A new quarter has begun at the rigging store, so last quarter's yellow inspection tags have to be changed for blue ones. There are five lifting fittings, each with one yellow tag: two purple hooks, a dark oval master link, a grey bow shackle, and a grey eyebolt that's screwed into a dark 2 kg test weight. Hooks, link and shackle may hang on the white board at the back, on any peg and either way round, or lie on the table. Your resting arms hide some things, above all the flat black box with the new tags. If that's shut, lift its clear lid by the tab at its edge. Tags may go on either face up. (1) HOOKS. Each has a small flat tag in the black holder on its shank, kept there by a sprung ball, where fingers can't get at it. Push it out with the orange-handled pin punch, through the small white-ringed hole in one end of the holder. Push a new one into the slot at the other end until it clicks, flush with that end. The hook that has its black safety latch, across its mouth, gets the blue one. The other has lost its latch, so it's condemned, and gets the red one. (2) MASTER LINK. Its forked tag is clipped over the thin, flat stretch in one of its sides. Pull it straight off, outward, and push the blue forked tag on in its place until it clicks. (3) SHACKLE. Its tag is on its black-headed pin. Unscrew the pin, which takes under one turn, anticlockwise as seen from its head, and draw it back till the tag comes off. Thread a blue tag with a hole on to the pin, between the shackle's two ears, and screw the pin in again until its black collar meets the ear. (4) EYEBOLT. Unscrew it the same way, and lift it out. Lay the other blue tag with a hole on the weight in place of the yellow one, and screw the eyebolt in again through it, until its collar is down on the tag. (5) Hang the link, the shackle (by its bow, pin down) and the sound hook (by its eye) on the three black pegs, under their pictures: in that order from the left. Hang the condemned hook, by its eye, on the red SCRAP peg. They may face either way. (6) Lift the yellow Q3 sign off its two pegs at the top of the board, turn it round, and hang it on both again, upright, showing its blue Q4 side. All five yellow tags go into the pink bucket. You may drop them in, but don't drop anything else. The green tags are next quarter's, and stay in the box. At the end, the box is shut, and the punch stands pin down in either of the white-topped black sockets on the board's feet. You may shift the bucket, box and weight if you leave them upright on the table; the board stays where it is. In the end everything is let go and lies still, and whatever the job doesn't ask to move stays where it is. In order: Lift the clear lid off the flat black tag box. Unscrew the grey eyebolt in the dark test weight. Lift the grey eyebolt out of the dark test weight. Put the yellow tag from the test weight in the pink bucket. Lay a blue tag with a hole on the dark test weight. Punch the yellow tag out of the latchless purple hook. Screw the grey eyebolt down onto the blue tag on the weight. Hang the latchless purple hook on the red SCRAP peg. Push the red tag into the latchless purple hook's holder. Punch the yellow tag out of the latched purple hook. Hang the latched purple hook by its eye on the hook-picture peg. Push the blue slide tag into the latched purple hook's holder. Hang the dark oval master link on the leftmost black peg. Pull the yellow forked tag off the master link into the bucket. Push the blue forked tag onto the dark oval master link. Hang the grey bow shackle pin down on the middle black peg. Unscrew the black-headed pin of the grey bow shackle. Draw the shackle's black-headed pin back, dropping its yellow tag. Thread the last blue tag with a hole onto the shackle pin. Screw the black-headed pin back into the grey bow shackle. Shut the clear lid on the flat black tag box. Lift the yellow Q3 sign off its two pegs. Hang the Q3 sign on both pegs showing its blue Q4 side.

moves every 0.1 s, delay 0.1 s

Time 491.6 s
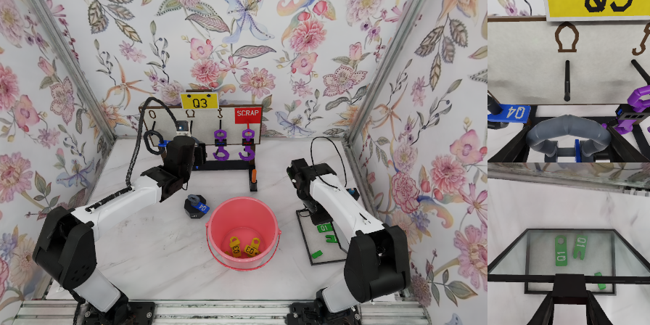C550 R567686347549587508515501401031 L457656400497533594600499503075

R466546495498506511500
R470548496497506510500
R475550496497506510500
R479550497498506509500
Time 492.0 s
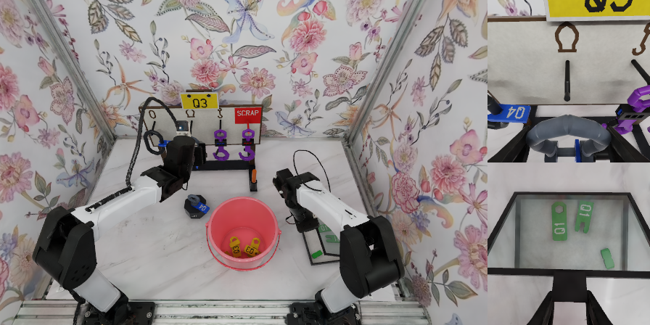C550 R557699346540591506515500401031 L457656400497533594600499503075

R485550497498506508500
R490549498498506507500
R494544498498505506500
R497540498498504505500
